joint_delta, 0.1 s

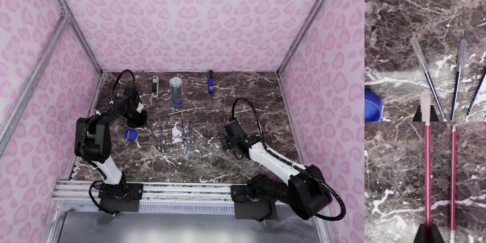R joints 30 65 31 -28 10 27, 239 -203 54, 48 7 -88, 3 -100 -7, 6. L joints -6 100 67 -51 17 -14, 320 221 58, 6 -29 -95, 12 -95 30, 8. Camera -163 -3 963, 49 3 -87, 2 -100 -2

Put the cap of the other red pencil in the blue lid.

R405493481528485399494 L523476494441429574492
